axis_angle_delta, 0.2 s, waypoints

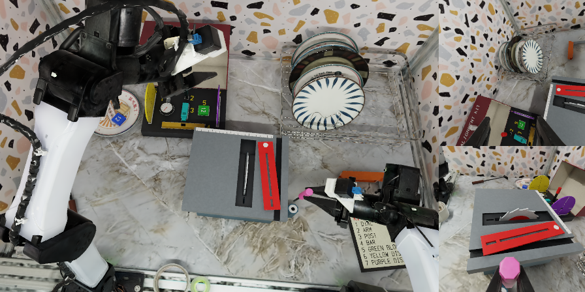R 222 -176 189, 25 91 -32, 97 -23 10, 15. L 369 71 444, 52 -71 -47, -84 -32 -44, 47. Camera -7 22 887, 43 2 -90, 8 -100 1

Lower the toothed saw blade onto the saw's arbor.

right position: 0.0 0.0 -2.3; rotation: -0.55 0.83 -0.03 3.6; gripper: 0.0
left position: 0.0 0.0 -0.1; rotation: 0.13 0.87 0.47 0.3; gripper: 4.8
